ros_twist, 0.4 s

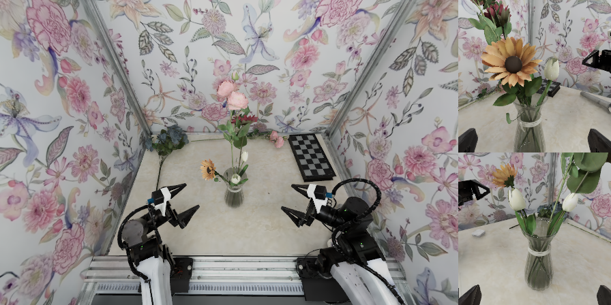R 171 -147 278, 53 84 -7, 85 -53 0, 95. L 171 199 285, 57 -82 10, -82 -57 1, 95. Camera -128 62 882, 64 0 -77, 0 -100 0

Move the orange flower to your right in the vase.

right_twist: {linear: {x: 0.002, y: 0.016, z: 0.002}, angular: {x: -0.04, y: -0.09, z: -0.39}}
right_gripper: {position: 0.075}
left_twist: {linear: {x: 0.000, y: 0.000, z: 0.000}, angular: {x: 0.00, y: 0.00, z: 0.00}}
left_gripper: {position: 0.095}
